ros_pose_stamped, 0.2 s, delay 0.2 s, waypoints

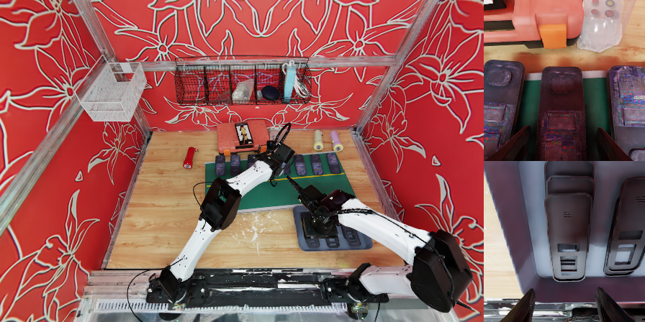R 169 -184 68, -2 -1 -100, 2 -100 1, 62. L 493 -46 49, 63 1 -77, 4 -100 1, 65. Camera -99 63 864, 61 2 -79, 0 -100 -2
right_pose: {position: {x: 0.1685, y: -0.1842, z: 0.0680}, orientation: {x: 1.000, y: 0.012, z: -0.008, w: 0.005}}
right_gripper: {position: 0.0621}
left_pose: {position: {x: 0.4935, y: -0.0463, z: 0.0487}, orientation: {x: -0.941, y: -0.019, z: -0.337, w: 0.000}}
left_gripper: {position: 0.0648}

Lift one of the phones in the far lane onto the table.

right_pose: {position: {x: 0.1686, y: -0.1835, z: 0.0679}, orientation: {x: 1.000, y: 0.010, z: -0.002, w: 0.004}}
right_gripper: {position: 0.0616}
left_pose: {position: {x: 0.4957, y: -0.0439, z: 0.0427}, orientation: {x: -0.939, y: -0.020, z: -0.345, w: 0.008}}
left_gripper: {position: 0.0643}
